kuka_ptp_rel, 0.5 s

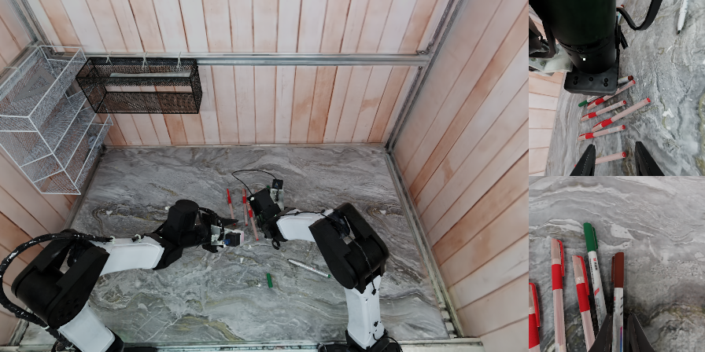R joints 35 113 63 -5 30 34, 418 -112 29, 69 -12 -72, -16 -99 1, 15. L joints -32 97 40 25 24 66, 328 18 88, 44 -76 -48, -72 2 -69, 36. Camera -129 -61 878, 64 -1 -77, -2 -100 0

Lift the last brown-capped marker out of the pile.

R: PTP_REL {A1 0.06, A2 -0.12, A3 -0.06, A4 -0.08, A5 0.00, A6 0.03}
R: GRIP(15.4)
L: GRIP(36.4)
